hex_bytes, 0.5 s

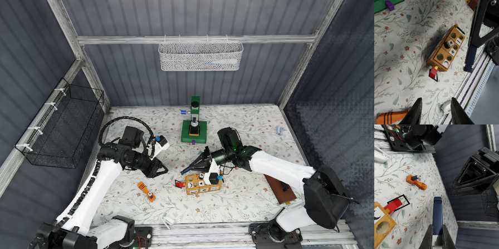R 18 679 334, -92 34 -19, -38 -86 34, 13. L -105 674 326, 61 78 13, 62 -36 -70, 35. Camera 880, -1 77 63, 100 1 0

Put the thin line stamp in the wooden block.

7E4756702ABE533871FFF8017DB7E68248197EC9DA
